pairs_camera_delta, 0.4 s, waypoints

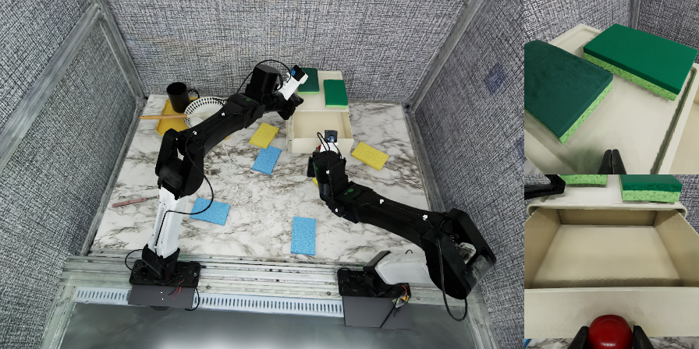R 185 -71 886, 5 -62 78, 100 3 -4, 31. L 120 -237 935, 76 -19 62, 54 72 -44, 0. Camera 900, 0 -54 -84

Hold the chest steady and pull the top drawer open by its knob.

R: position x=-2 y=+21 z=-17 rotation rx=+0.5 ry=-0.8 rz=-0.4 grip=-31 | L: position x=-1 y=+9 z=+11 rotation rx=-1.5 ry=-0.9 rz=+0.6
